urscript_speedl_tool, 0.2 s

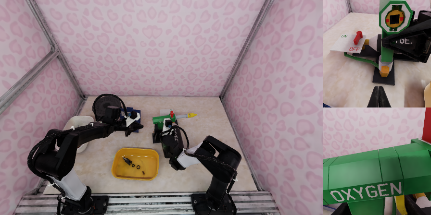R 21 677 468, -21 8 97, 96 18 19, 68. L -98 690 461, 90 39 22, 24 1 -97, 2. Camera 828, 2 75 66, 100 -3 0

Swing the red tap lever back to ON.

speedl(in_tool([0.004, 0.011, 0.002, 0.03, -0.02, 0.00]), a=5) # right
rq_move(13) # right
speedl(in_tool([0.077, -0.156, 0.214, -0.12, -0.15, 0.07]), a=5) # left
rq_move(253) # left
